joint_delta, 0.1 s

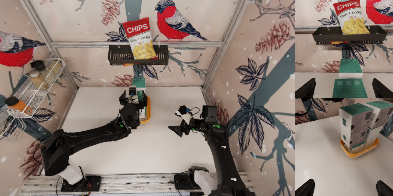R joints -8 57 50 -45 -57 -48, 250 -198 245, 45 78 -43, 87 -50 0, 87. L joints -54 94 66 33 -56 5, 374 15 338, 100 3 5, 3 -100 -2, 88. Camera -117 -47 874, 64 -1 -76, -2 -100 0

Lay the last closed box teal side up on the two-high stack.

R500500500500500500501 L493408431497483509500
